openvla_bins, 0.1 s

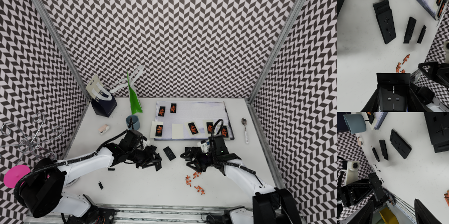R 84 230 810, -78 20 60, 50 78 39, 55. L -56 238 819, 74 39 55, 65 -61 -44, 38. Camera 881, -2 -64 -77

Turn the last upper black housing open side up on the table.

132 131 130 122 141 124 133 127 132 128 125 115 134 93
